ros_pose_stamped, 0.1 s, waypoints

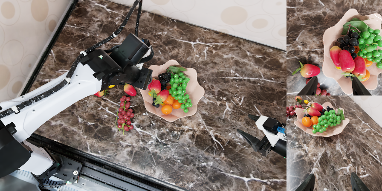R 340 -280 151, 39 75 -53, 92 -37 14, 58. L 387 94 144, 36 -29 -89, -13 -96 26, 53. Camera 156 14 748, 27 9 -96, 33 -94 0
right_pose: {position: {x: 0.3398, y: -0.2803, z: 0.1513}, orientation: {x: -0.708, y: -0.515, z: -0.432, w: 0.217}}
right_gripper: {position: 0.0575}
left_pose: {position: {x: 0.3874, y: 0.0941, z: 0.1441}, orientation: {x: 0.971, y: -0.040, z: 0.189, w: 0.141}}
left_gripper: {position: 0.0529}

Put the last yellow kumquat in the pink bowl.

right_pose: {position: {x: 0.3398, y: -0.2801, z: 0.1513}, orientation: {x: -0.707, y: -0.515, z: -0.433, w: 0.219}}
right_gripper: {position: 0.0573}
left_pose: {position: {x: 0.3708, y: 0.1354, z: 0.1193}, orientation: {x: 0.971, y: -0.155, z: 0.152, w: 0.104}}
left_gripper: {position: 0.0534}
